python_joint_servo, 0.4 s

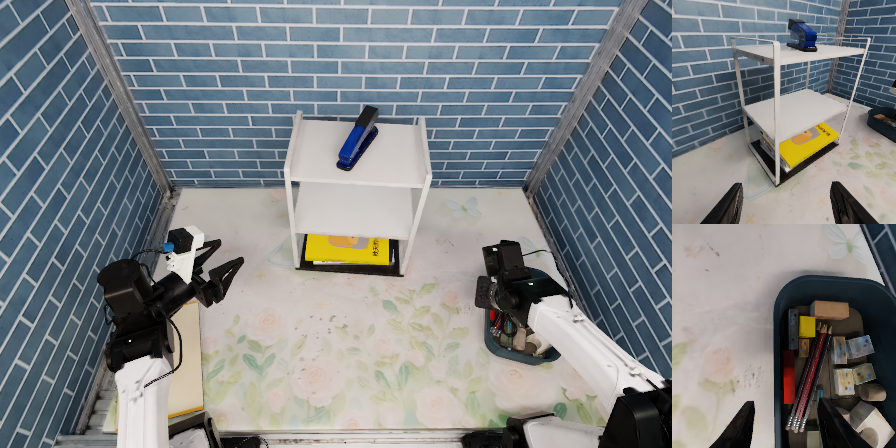R joints 10 72 48 -38 20 18, 301 -317 119, 50 -28 -82, -28 -95 15, 46. L joints 21 50 37 2 61 8, 292 260 292, 76 -65 -10, -65 -76 2, 62. Camera -127 63 890, 64 -2 -77, -1 -100 1
right.servo_j([0.172, 1.253, 0.835, -0.661, 0.354, 0.309])
right.gripper.move(0.046)
left.servo_j([0.368, 0.873, 0.648, 0.036, 1.066, 0.145])
left.gripper.move(0.062)

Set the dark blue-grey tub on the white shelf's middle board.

right.servo_j([0.154, 1.312, 0.764, -0.522, 0.346, 0.293])
right.gripper.move(0.037)
left.servo_j([0.368, 0.873, 0.648, 0.038, 1.066, 0.148])
left.gripper.move(0.063)
